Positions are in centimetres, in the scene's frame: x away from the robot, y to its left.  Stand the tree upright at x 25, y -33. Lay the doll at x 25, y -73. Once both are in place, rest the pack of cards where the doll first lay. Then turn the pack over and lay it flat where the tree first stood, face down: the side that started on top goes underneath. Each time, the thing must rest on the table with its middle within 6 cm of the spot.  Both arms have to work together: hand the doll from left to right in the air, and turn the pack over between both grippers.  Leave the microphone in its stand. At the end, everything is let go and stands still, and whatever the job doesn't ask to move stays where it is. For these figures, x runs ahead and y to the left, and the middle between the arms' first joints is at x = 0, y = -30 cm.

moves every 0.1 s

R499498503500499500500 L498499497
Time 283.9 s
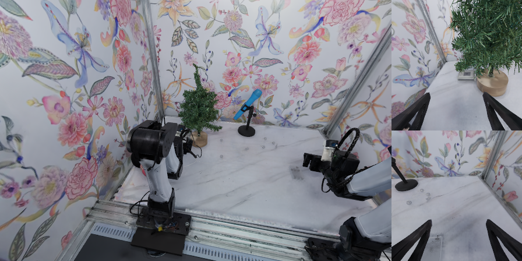C536 R644639385528530591596498471094 L478630415496509599597524502094

R497496507501497501500 L496497493
R493490515502494501500 L493491486499502499500
R490483524504490502500 L489486482499503498500
R485473535505486503500 L488478479498506497500
R481468540506482504500 L492478478495509496500
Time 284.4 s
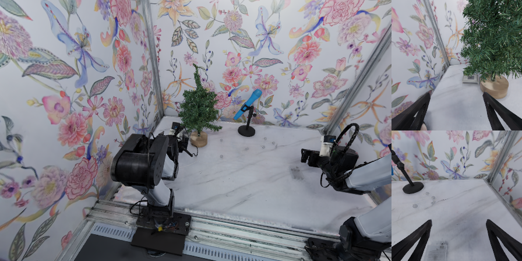C536 R641634392520528594598500479094 L473619409495503600597522504094

R477464543506478505500 L496475479490513495500
R473464544506475505500 L500475481486516494500
R471463541505473505500 L506470490483519492500
R469461538505472505500 L512468496482522490500
R469459532504472504500 L520469503481524489500
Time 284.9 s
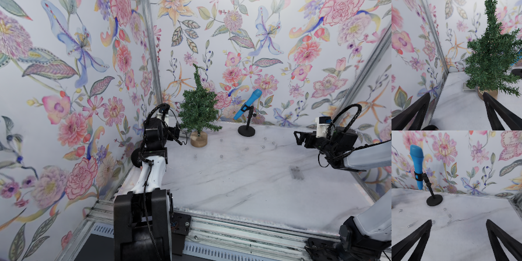C536 R633619409491519598599506508094 L468596405509504600598518491094

R469458528504472504500 L524468507482524488500
R469458522504471504500 L530465513485524487500
R470458518504471503500 L531461518487522487500
R471458513503471503500 L533459523489521487500
R472456509504471502500 L534457527490520487500
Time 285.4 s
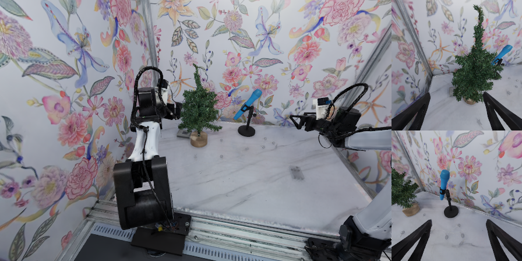C536 R624600420460510591592509539094 L476580415533517593594502466094

R473455504504471501500 L535458526492520488500
R474456499503471501500 L534459525492518489500
R475457494503471501500 L529467519493516490500
R477458490503471501500 L526472515493514491500
R480466488502474500500 L519482507494510493500
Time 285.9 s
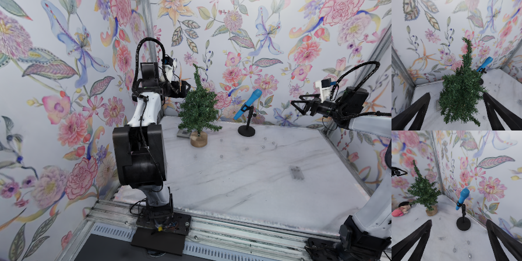C536 R616581421433503574574505567094 L486565426551518584586490449094

R484473487501478500500 L514488503495508495500
R488481488500482500500 L511492500497506496500
R492488491499486500500 L509493499498505497500
R494490493499489500500 L507494499499504497500
R496491494499491500500 L506493498499503498500
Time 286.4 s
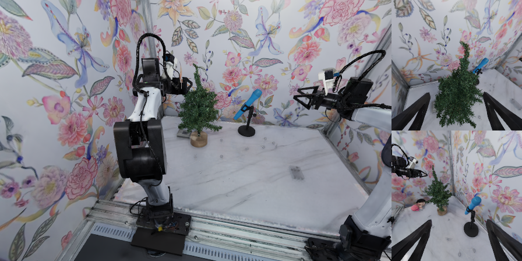C536 R612574418420501560560504580094 L488564427555519581584486447094

R496490494500492500500 L506493498499503498500
R497489495501492500500 L506493498500503498500
R498491496501493500500 L505493499500503498500
R498491496500494500500 L505495499
R498491495500494500500 L503496499
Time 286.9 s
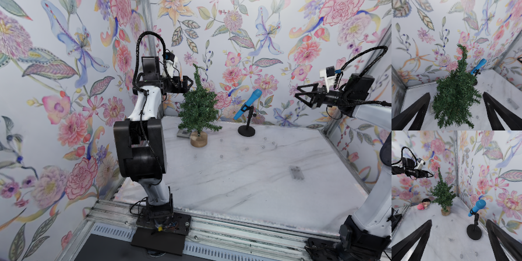C536 R611570417416501554554503584094 L489563427557518580582485445094

R499492496500495500500 L502499499
R500494498500496500500
R501498499
hold
R502499500
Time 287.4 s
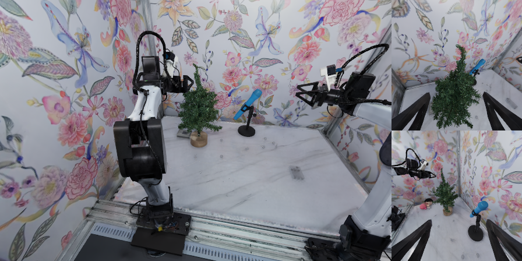C536 R610569416415501552552503585094 L489562427558518580582484444094

R502498500
R501498500
hold
hold
hold
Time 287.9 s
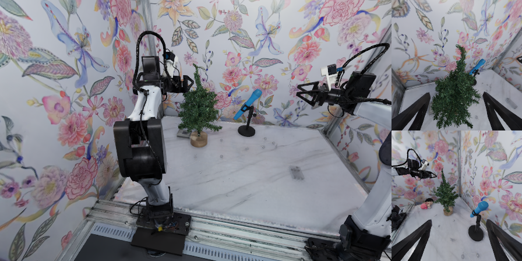C536 R611569416414501551551504586094 L489562427558518580582484444094

hold
hold
L503500504
L507500508501500501500
L515499517502501503500
L519497526503500504500
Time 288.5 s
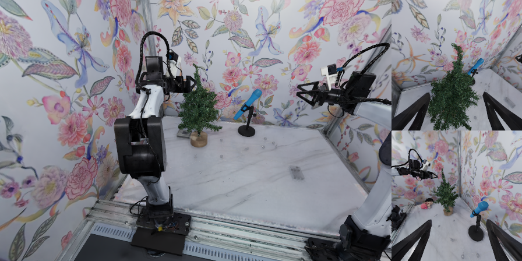C536 R611569416414501551551503586094 L494563429560519578580484442094

L522496534505500505500
L522496535505499505500
L513496528506498504500
L510496525506497504500
L507495523506496503500
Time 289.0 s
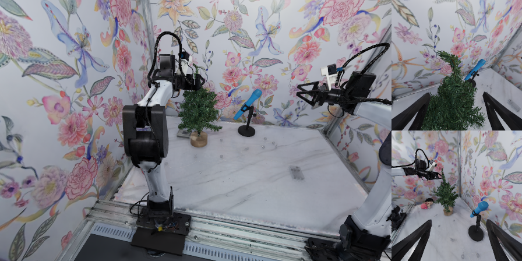C536 R611569416414501551551503586094 L503565439562521576579487440094

L508493523506497503500
L505495518505497502500
L502496516504497502500
L502496514504497502500
L503495514505498501500
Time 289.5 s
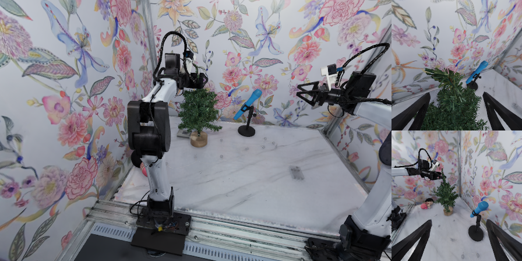C536 R611569416414501551551503586094 L507565444561521576579488440094

L503496513504498501500
L502497513504498501500
L502496513504497501500
L502495512504497501500
L500495511504497501500
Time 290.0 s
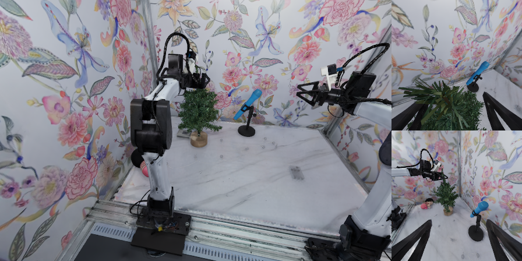C536 R611569416414501551551503586094 L509566447561521576579489440094

L498494509504498501500
L497495507503498501500
L497495506503498501500
L497495506503498501500
L497496505503498501460
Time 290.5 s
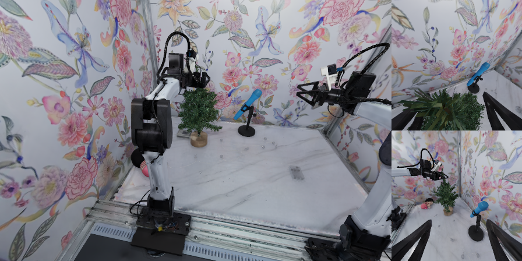C536 R611569416414501551551503586094 L509565448561520577579490440085

L497497505503498501460
L497498503502498501460
L498498502502499500460
L499499501501500500460
L500500501501500500474
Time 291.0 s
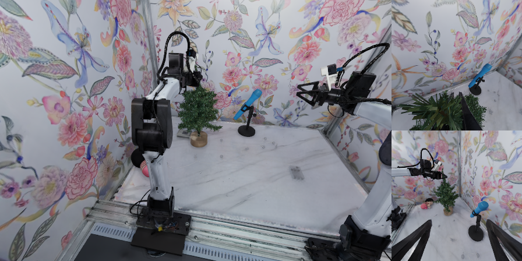C536 R611569416414501551551503586094 L509564449560518578580491441008

L500502500500500500491
L499502501500499502495
L498502501
L498502501
L498502501
L499502501
L499502501
L498502501
L498502501
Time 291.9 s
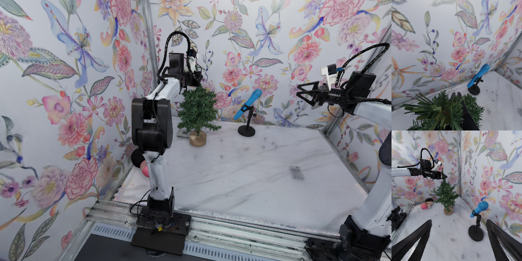C536 R611569416414501551551503586094 L510564448561518577579490440005

L499502501
hold
L499502501
L499502500
L499502500
L499502500
L499502500
L499502500
L499502500
L499502500
L499502500
L499502500
L499502500
L499502500
L499502500
L499502500
L499502500
L499502500
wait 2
L499498500
L499495500
L499487500
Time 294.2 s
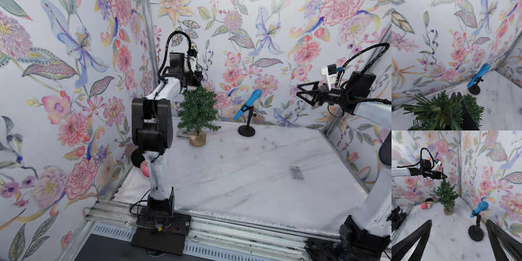C536 R611569416414501551551503586094 L510564448560519578580492440005

L499478500
L500467500
L502456498501502496496
L503448495503502494496
L505441492505503492496
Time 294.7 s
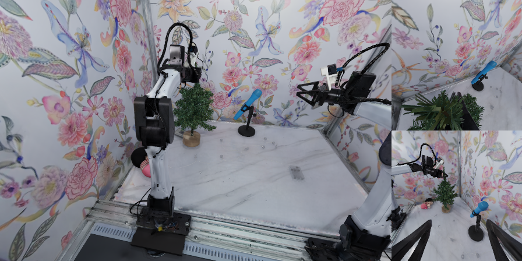C536 R611569416414501551551503586094 L507562451555529578583494444005

L508440489508504491496
L509444489508505491496
L510453489508505490496
L510459490507505490496
L510463491507505490496
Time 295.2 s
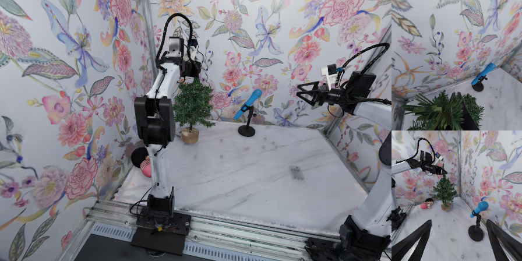C536 R611569416414501551551503586094 L507557451555529579583495444005

L510462491507505490496
L510459491508505490496
L510457491509505489496
L510458491509505489496
L509466492507504490496
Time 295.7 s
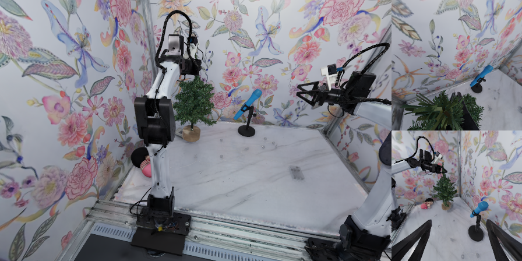C536 R611569416414501551551503586094 L508553450557526578582494443005

L507474493506504492496
L505480494504502495496
L503485495504501497496
L501489496503500499496
L500492496
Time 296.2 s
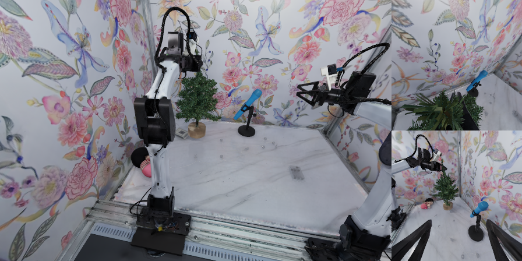C536 R611569416414501551551503586094 L509549450560520577580490441005

L499495497
L499498498
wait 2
L499502501
L499502501
L500502501
L500502501
L499502501
L499502501
L499502501
L500502501
L502502497
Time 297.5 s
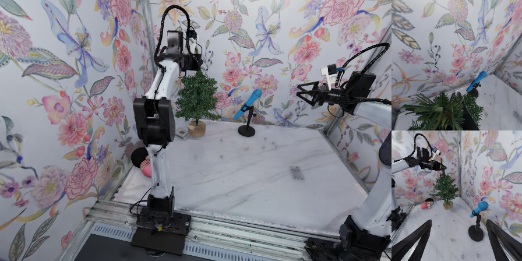C536 R611569416414501551551503586094 L509547449560519578580491441005

L505502493
L511502484
L519503475
L526503469
L529502467
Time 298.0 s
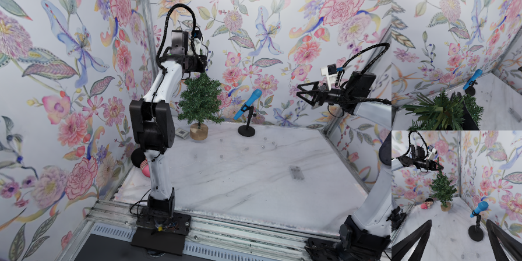C536 R611569416414501551551503586094 L515547440560520577580492440005

L523502474
L521503476
L521505476499497498496
L522507477499497499496
L523506475499497499496
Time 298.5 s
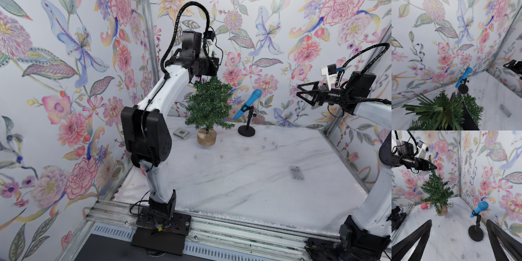C536 R611569416414501551551503586094 L526546426562519576578493438005

L523505474499497498496
L522506476499496499496
L522506476499496499496
L522507476499495499496
L520509478498495499496
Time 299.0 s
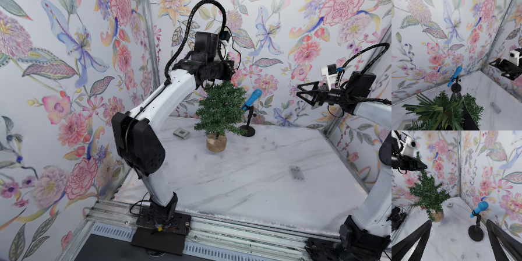C536 R611569416414501551551503586094 L537545411563518575577494437005

L521510478498495499496
L522509478498495499496
L521510479498494500496
L522510478497494500496
L521511477497494500496
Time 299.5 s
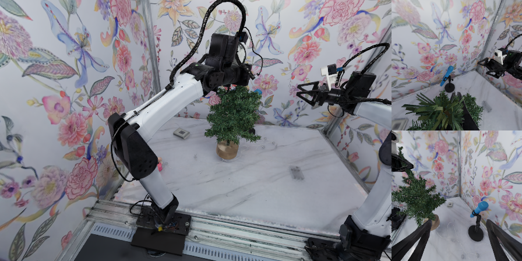C536 R611569416414501551551503586094 L548544398564516575577494436005

L519512478497494501496
L520512477497494501496
L520512477497493502496
L520512478497493502496
L521513478498493502496
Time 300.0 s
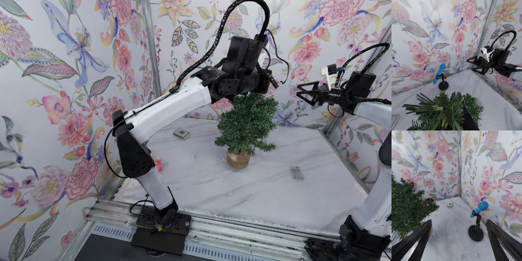C536 R611569416414501551551503586094 L557544383565517575576493436005

L524513479498493501496
L522514485498493502496
L521520488498493502496
L519525489498493502496
L515534492499494502496
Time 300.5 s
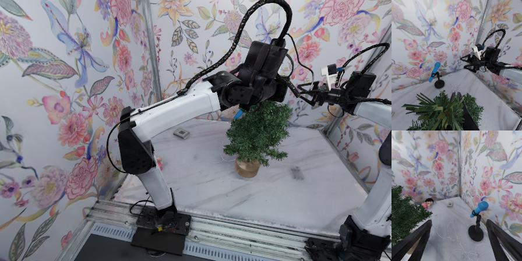C536 R611569416414501551551503586094 L565546373564516575577493437005

L514543497499494502496
L510540502498495502496
L504531504499495502496
L500519504500496499496
L500517503500496498496
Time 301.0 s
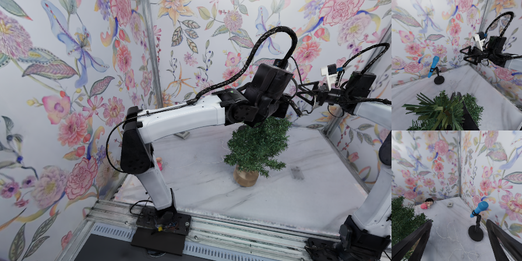C536 R611569416414501551551503586094 L568558372562519576578494438005

L500518502500497499496
L501515502500497499496
L501516502
L501516502
L501517502
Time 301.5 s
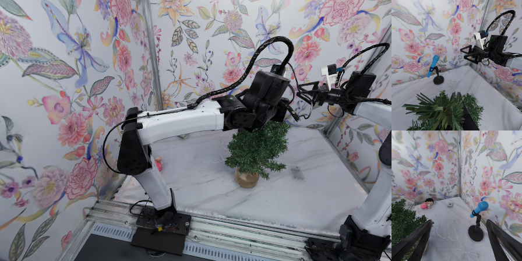C536 R611569416414501551551503586094 L567561372562518577579493438005

L500516502
L500515502
L500514502
L500513502
L500511502
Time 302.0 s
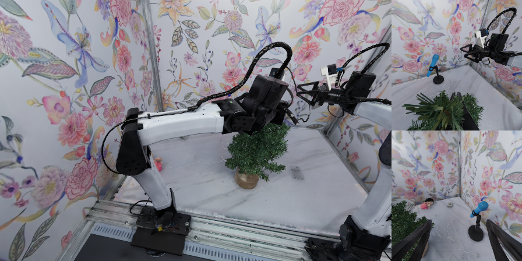C536 R611569416414501551551503586094 L568563372562518577579493438005

L500511502499497501496
L500510502499497501496
L500511502499497502496
L500511501499498502496
L500511501499498502540
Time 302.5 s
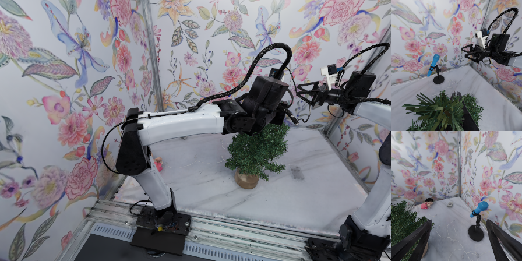C536 R611569416414501551551503586094 L567563372561517578579493440011

L501509501499499502540
L501508500499499502540
L502514499499501505540
L503516499498501506540
L503516500498501506525
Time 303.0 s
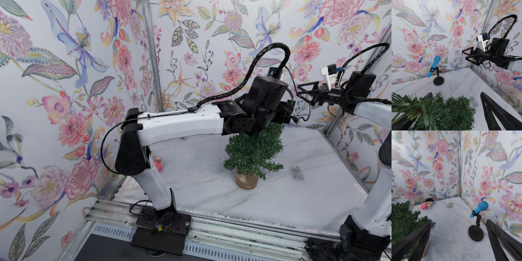C536 R611569416414501551551503586094 L567562373560515579580490441088

L503514500499501506509
L503513500499501505500
L503511500499501504500
L503509500499501503500
L503506500
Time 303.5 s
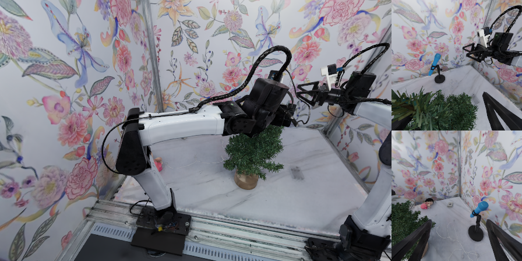C536 R611569416414501551551503586094 L567565373559518579581493441093

L502503500
hold
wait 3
L496497496
L493496492
L485493483
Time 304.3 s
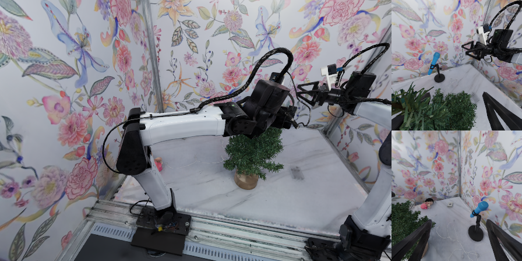C536 R611569416414501551551503586094 L568566371560519578580494440093

L477489474
L462484476500496499500
L452483481499492499500
L446490498497487502500
L445498509495484504500
